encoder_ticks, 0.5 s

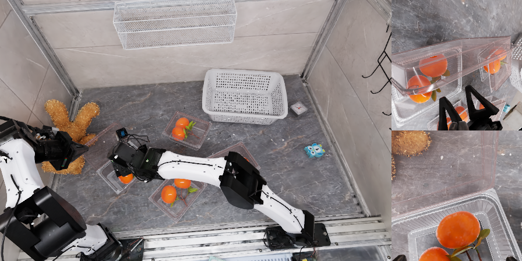R joints 69 139 120 -28 22 34, 292 255 117, 58 45 -68, 48 -86 -17, 78. L joints 36 83 73 -74 42 -9, 283 370 215, 46 -48 -75, 51 -54 66, 0. Camera -126 24 889, 55 -2 -83, -7 -100 -2
2828,3625,3411,1733,2297,2433,78,2463,2990,2883,1211,2524,1940,0

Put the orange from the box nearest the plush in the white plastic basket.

2831,3640,3410,1744,2309,2434,79,2463,2990,2884,1211,2528,1940,0
